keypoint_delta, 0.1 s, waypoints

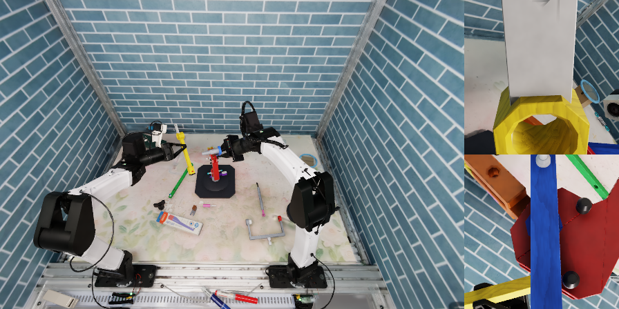R -45 618 534, -78 60 17, 24 54 -81, 13. L -191 611 565, 79 19 58, 54 -66 -52, 14. Camera 861, 1 76 65, 100 -1 0

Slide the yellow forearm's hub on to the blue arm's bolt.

R500500500503507490497493511 L519493468513485473532458469
